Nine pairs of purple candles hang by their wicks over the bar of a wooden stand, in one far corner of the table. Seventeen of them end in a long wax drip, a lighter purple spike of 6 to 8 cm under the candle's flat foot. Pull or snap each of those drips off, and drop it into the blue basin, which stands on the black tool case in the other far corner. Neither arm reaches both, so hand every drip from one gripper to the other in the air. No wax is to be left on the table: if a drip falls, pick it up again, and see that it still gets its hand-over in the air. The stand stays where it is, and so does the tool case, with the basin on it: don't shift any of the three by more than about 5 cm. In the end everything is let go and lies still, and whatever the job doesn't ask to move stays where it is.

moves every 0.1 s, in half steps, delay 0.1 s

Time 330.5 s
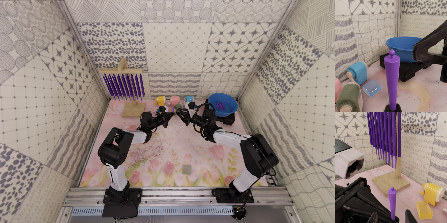C551 R513657380416501554554500584027 L509671384583501555555499417003

L500504500
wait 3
R487500507
R476498513
R462498526
R451488532
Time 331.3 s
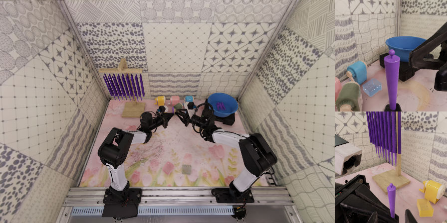C551 R512659381416503554554501584027 L509671384583501555555498417003

R455484531
R462490526
R479490518
R488484512
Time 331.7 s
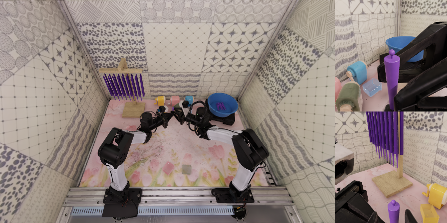C551 R506661384415503553553501585027 L509671384583501555555498417003

R493478507504502501500
R493476507507502503500
R493476505507502503500
R493476505
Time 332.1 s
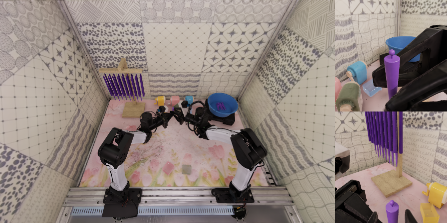C551 R505661385416503554554501584027 L509671384583501555555498417003

R494480503
R496486503
R498494502502500500472
R500498500500500500472
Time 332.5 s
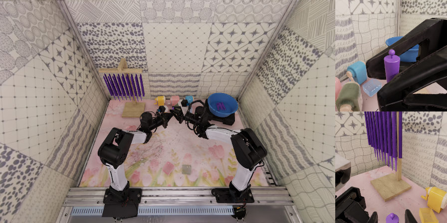C551 R505659386416501554554500584019 L509671384583501555555498417003

R500500500500500500490
R500500498500498500492
R498500498500498500492
R498500498500498500492
L500502500498500500520
L498502498498500500520
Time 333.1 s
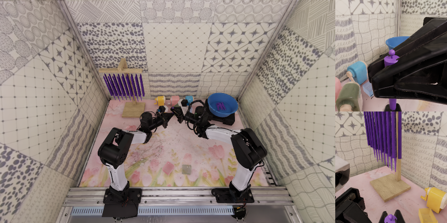C551 R505659386416501555555500584008 L509671384583501555555498417005

R520500510 L481504496498496500515
R541502523 L464504493500494500500
R583502539498506498492 L433502501500482500500
R619502554495514497492 L405486514506470499500
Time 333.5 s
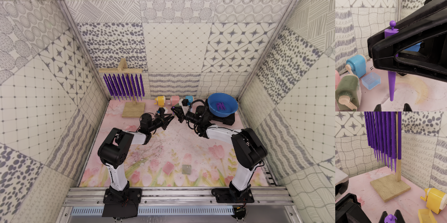C551 R507658387416501554554500584008 L507676383583505556556496417021

R646502557493524495492 L390472531512456498500
R655500552491530494492 L387466546516446497500
R659496543488536492492 L391470558516440497500
R662494538486540490492 L392478564514436497500
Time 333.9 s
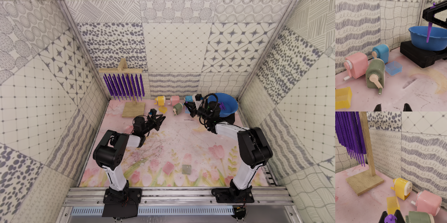C551 R531659400426504567567502574008 L491679387570507571571496430021

R664500538484544491492 L393480570514434497500
R669508541482550489492 L394488573512432500500
R672508546482552489492 L391502578508430498500
R672500548486554489492 L390502584508430498500
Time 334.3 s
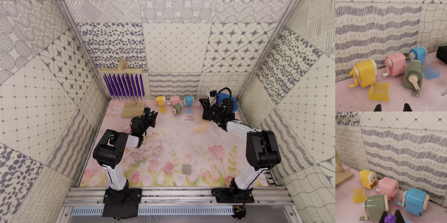C551 R556660408443513581582504557008 L478680395546506589589498454021

R675494550488552490492 L384492596510430498500
R675504550488550490492 L381484600512432498500
R660518547486544490492 L390484593512446498500
R645536545482538493492 L400488583510460498500
